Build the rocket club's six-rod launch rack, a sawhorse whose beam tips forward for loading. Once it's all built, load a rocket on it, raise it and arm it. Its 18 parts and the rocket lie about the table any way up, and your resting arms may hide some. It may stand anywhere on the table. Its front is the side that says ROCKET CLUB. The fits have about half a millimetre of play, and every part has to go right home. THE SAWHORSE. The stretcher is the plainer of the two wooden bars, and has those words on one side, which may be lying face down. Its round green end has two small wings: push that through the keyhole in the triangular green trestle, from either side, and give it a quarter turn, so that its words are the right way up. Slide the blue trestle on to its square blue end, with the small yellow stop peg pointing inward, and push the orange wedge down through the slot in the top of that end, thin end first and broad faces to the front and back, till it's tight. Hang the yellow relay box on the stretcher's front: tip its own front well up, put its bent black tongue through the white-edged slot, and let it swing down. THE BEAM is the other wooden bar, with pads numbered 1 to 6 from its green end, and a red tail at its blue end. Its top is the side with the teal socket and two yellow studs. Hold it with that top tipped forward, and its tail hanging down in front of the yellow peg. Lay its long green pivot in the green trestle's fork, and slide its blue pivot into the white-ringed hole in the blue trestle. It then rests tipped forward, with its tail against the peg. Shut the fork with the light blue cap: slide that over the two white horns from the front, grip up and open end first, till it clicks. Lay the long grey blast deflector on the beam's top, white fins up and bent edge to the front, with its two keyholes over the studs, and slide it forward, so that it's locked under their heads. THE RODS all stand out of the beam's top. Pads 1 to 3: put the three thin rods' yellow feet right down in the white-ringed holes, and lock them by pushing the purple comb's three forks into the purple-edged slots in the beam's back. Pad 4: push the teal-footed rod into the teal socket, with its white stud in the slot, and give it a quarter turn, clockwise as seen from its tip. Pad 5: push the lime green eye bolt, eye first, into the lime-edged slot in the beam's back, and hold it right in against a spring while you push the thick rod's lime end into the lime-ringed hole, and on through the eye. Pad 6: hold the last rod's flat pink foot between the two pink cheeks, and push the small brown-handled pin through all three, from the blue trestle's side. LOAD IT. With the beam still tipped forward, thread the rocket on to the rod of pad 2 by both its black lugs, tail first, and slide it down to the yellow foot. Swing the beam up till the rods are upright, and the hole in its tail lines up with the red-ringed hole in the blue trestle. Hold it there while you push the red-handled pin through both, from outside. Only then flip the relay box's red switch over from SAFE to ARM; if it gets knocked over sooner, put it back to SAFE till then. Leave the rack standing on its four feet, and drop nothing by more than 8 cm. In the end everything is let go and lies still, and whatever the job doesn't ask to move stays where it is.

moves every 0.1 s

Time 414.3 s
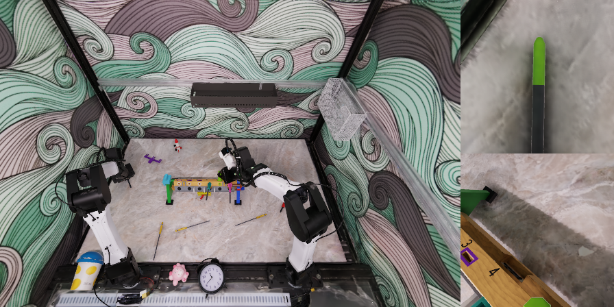C549 R491685384435565539572536560013 L364718403472586542583500555033

L501501502
L501501502
hold
hold
hold
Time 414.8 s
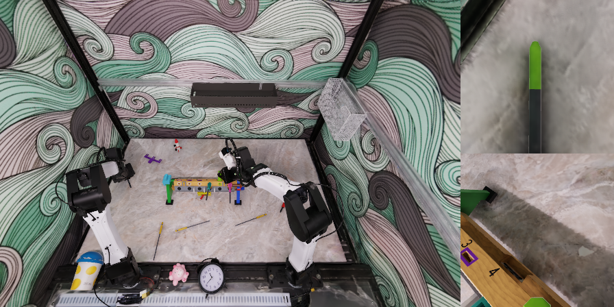C549 R491685384435565539572536560013 L364718404472586543584500554033

hold
L501501499500500500467
L501501499500500500467
L501501499500500500487
L501501498500500500495
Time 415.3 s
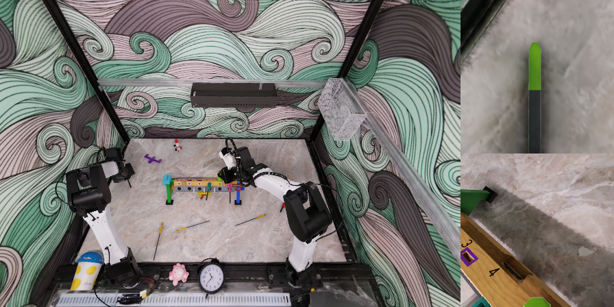C549 R491685384435565539571536560013 L364718404472586543584500554006

L501501498500500500495
L501501498500500500495
L501501498
L501501498
L501501498
L501501498
L501501498
L501501498
L501501498
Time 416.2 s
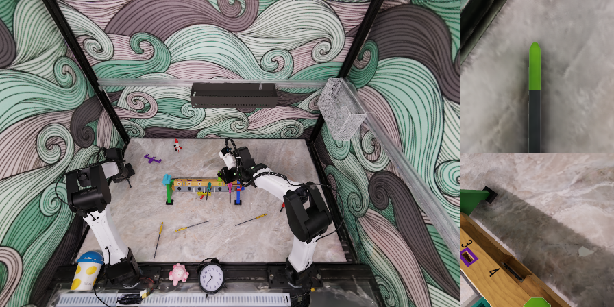C549 R491685384435565539571536560013 L364718404472585544584500554006

L501501498
L501501498
L501501498
L501501498
L501501498
L501501498
L501486498
L502471498
L518459492500501496495
L532449489502503493495
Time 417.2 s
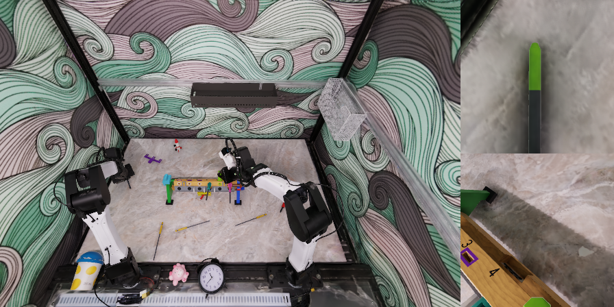C549 R491685384435565539571536560013 L366715400475588541584499554006

L545441489506504491495
L556441488508505489495
L561448485507505488495
L560452483505505486495
L559454482504504486495
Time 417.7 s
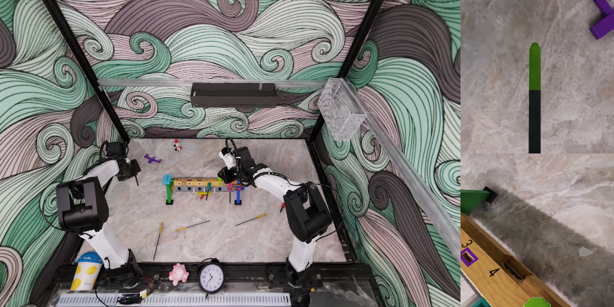C549 R491685384435565539571536560013 L387697394489588547587486547006

L558453482504504485495
L559454480503504485495
L560454479502504485495
L554458480501503486495
L548462482501502487495
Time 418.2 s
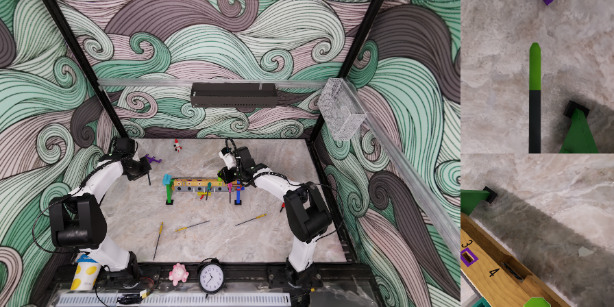C549 R491685384435565539571536560013 L407685387505588548587473541006

L541462486501501488495
L540463488502502489495
L542462489502502489495
L542463489503502489495
L543467489502502489495
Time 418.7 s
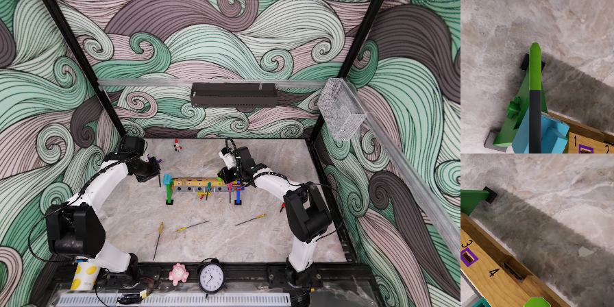C549 R491685384435565539571536560013 L424678379519588543584463539006

L544470489502502489495
L543472489502502489495
L544476489502502488495
L544478489502502488495
L544482488502502488495
